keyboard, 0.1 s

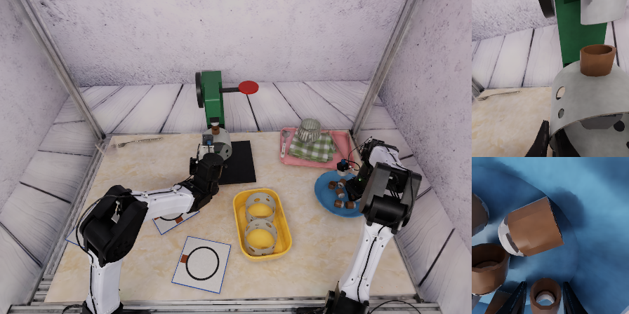R 426 856 536, 1 100 -1, 89 -1 45, 35. L -126 693 624, -19 18 97, 97 20 15, 5. Camera 875, -1 76 65, 100 2 0

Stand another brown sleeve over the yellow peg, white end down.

R> x2 L> r1 i1 l2 x5
